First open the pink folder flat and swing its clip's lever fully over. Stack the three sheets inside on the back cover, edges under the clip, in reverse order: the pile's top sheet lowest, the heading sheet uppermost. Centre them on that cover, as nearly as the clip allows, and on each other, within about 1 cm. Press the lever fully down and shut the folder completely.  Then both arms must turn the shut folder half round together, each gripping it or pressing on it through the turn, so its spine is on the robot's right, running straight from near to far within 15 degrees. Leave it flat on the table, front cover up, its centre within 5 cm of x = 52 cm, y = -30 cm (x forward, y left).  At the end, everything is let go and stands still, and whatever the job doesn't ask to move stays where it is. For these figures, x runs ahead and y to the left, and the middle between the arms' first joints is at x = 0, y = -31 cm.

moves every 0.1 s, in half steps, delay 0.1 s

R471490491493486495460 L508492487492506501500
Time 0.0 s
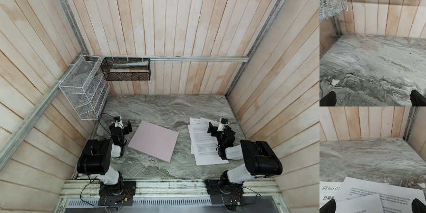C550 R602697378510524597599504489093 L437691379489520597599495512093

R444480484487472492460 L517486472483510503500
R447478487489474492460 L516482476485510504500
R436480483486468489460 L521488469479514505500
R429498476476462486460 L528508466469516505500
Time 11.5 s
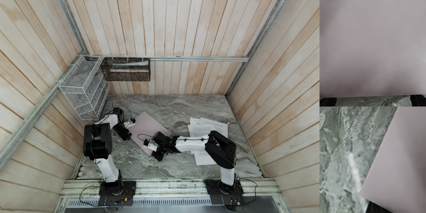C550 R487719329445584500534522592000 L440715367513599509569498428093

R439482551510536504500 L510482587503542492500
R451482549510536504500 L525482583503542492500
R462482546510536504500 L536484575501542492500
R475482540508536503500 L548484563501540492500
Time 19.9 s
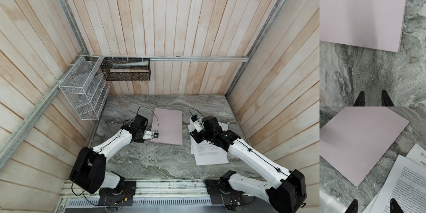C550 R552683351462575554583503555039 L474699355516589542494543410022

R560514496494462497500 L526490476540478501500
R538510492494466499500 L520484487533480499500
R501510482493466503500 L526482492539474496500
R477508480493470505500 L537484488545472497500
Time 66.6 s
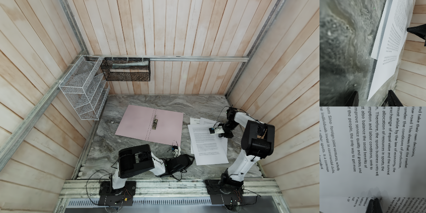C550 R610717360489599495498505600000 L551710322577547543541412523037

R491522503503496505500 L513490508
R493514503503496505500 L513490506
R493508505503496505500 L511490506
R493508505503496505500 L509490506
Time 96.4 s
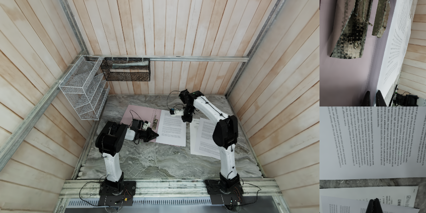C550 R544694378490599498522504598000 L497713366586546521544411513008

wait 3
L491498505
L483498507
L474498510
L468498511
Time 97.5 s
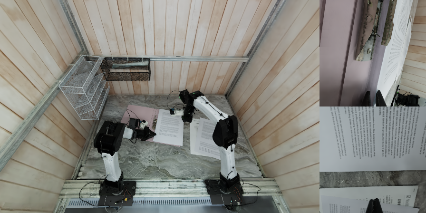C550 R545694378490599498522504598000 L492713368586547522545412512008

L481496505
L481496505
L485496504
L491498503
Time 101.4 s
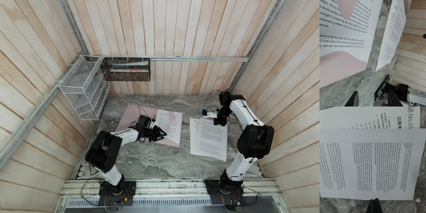C550 R596689369491600501537503593000 L510695356585551512549414516037

R502490476498494500500 L589448489516500489500
R500490478 L593452491516500489500
R499490480 L598458496516500487500
R499490480 L600460498516500487500
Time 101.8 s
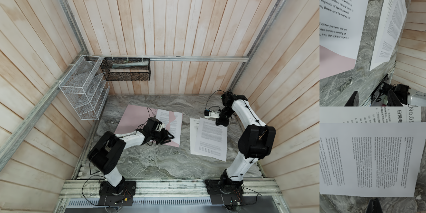C550 R598689368491600500536503593000 L522695350585551510550415515037

R499490482 L600466498515500484500
R500494488 L602466499515500484500
R501500494 L601466501515500482500
R500504498 L595474502515500482500
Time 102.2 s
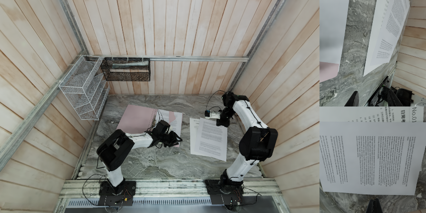C550 R598687366491600500535503594000 L535698347585553509551415514037

L586478506515500482500
L576480509515500482500
L567476509515502480500
L560466508515502480500
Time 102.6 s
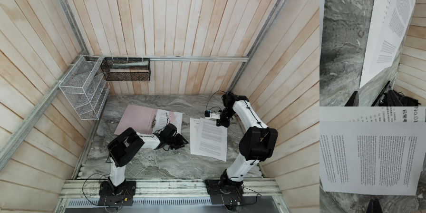C550 R598687365491600500535504594000 L545703345584554509552416514037

L547464508516502478500
L539464509515502480500
L533466510515502480500
L529470507513504482500
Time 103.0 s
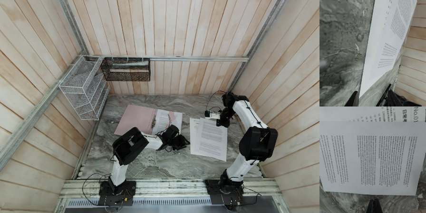C550 R598687365491600500535504594000 L548706346584553510551415513037

L528470503513504482500
L526472502513504482500
L526472500513504482500
L524472500511504484500
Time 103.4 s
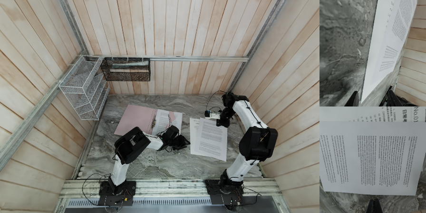C550 R598687365491600500535504594000 L549708346585552511550415513037

L521470497511506486500
L519466495511506486500
L521464495511506486500
L521464495511506486500
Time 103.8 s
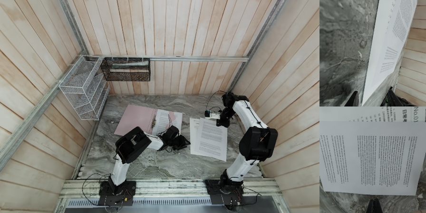C550 R598687365491600500535504594000 L549708347585551512550414513037

L521464495511506486500
L519468497509504485500
L514472498508504489500
L509478497506504491500
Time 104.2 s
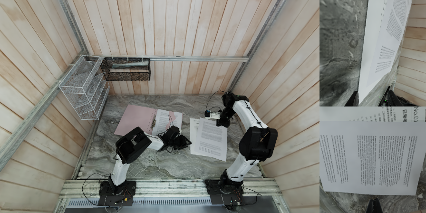C550 R598687365491600500535504594000 L551706346587548512547412510037

L503486496
L501490496
L500494498
L500494500
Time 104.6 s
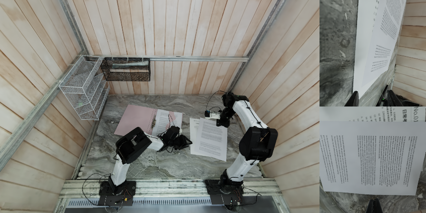C550 R598687365491600500535504594000 L551705346588545512545411508037

L500494500
L500494502
L500494502
L500494502
L500494502
L500496502
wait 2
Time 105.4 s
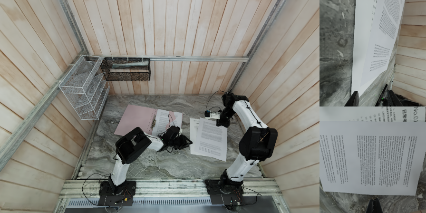C550 R598687365491600500535504594000 L551704346589545511544411507037

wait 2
R525514494
R550530490
R559538486500500502500
R565542485
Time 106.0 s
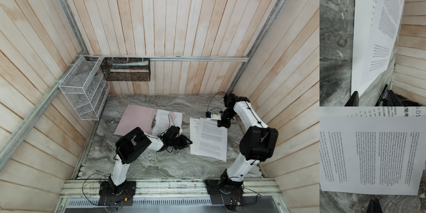C550 R601690364491600499536505593000 L551704346589545511544411507037

R562542490506494503500
R554540493505494505500
R554544493505494505500
R554552495507492505500
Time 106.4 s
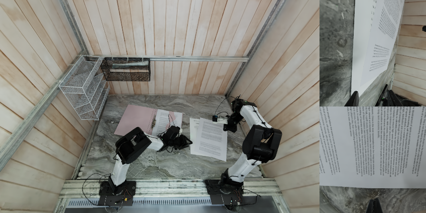C550 R613697362490600499538505592000 L551704346589545511544411507037

R544552493505492507500
R537562496505492507500 L506504501
R528562503507492507500 L510506502
R520562501505494507500 L512510502
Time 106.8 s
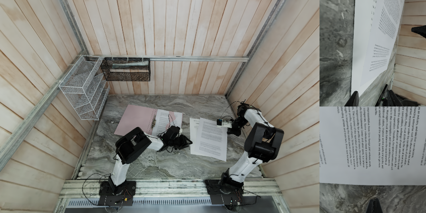C550 R621706360489599499538505592000 L551704346589545511544411507037

R513544504505494505500 L514510502
R505534507508496503500 L520516503
R499530506508496503500 L524522504
R496524501503496505500 L521526506
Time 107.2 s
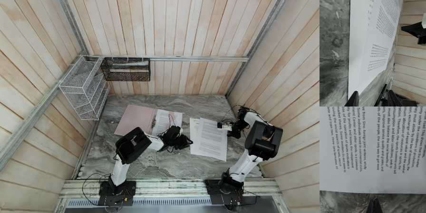C550 R624713360489599500537505593000 L552703346589544511544410506037

R496522501503498505500 L521534506
R496520501503498505500 L521534508
R494516499501498506500 L521530510
R494516497501498506500 L515526509
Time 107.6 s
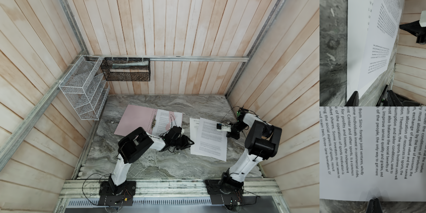C550 R624717360489599501536503593000 L555705346589545510544410506037

R494518497501498506500 L511524508
R494516497 L509524510
R495518495 L509526508
R493520495 L509528508
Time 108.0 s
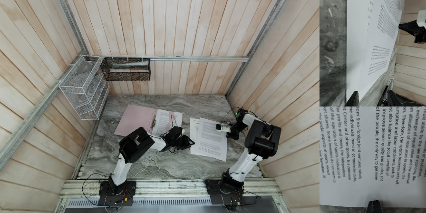C550 R624719360489599501536503593000 L555706346589544510544410506037

R493518495 L509526508
R493514495 L507526507
R493512495 L507522507
R493512495 L507522507
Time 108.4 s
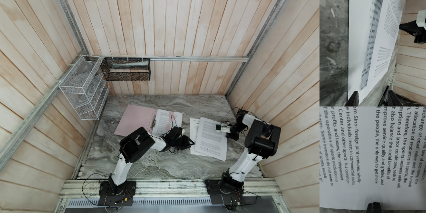C550 R624719360489599501536503593000 L555706346589544510544410506037

R493512495 L507522507
R493512495 L507524507
R493512493 L505520505
R491512492 L506510503
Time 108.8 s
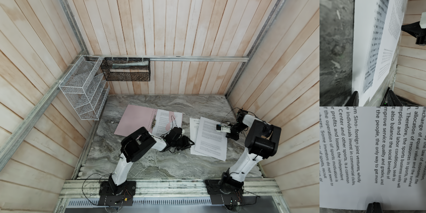C550 R624719360488599502536503593000 L556709346589545511545411507037

R491512492 L506498503
R491512492 L504496503
R491512492
R491512492
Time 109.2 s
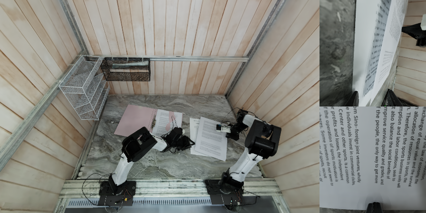C550 R624719360488599502536503593000 L557709347589545512544410507037

R493512493
R491512492
R491512492
R493512493 L510502502
R491512492 L520502501
R491512492 L530502503
R491512492 L533502499
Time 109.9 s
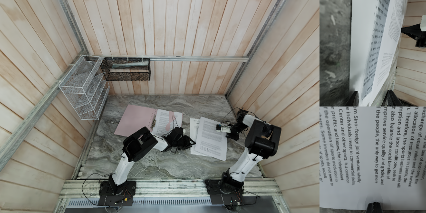C550 R624719360488599502536503593000 L559709347589544512543410506037

R493512493 L519504497
R493512493 L514508498495500505500
R493512493 L512510500495500507500
R491512492 L516510501497500506500
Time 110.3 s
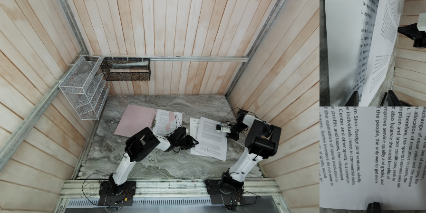C550 R624719360488599502536503593000 L563708348590543512542410506037

R491512492 L509510497497500506500
R491512492 L507512495497500506500
R493512493 L509512495495500505500
R491512492 L514510498497500506500
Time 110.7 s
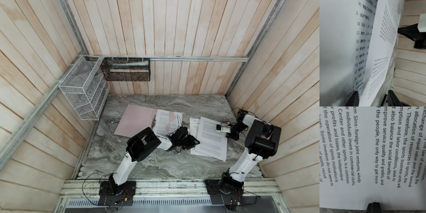C550 R624719360488599502536503593000 L565708348589543512543410506037

R493512493 L514508498497500506500
R491512492 L507508497
R491512492 L501508496
R491512492 L496510497
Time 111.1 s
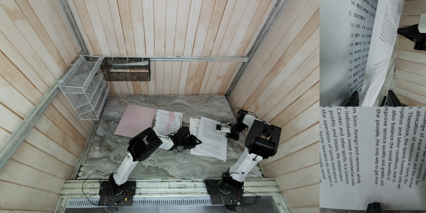C550 R624719360488599502536503593000 L568708348589543511543410505037

R491512492 L497508495
R491512492 L497508495
R491512492 L498508498
R491512492 L498504498
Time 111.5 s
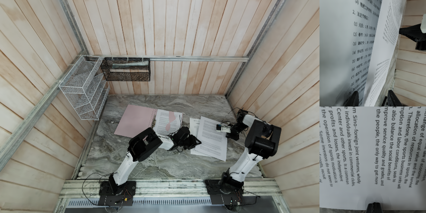C550 R624719360488599502536503593000 L568709348589545511544411506037

R491512492
R493512493
R491512492
R491512492
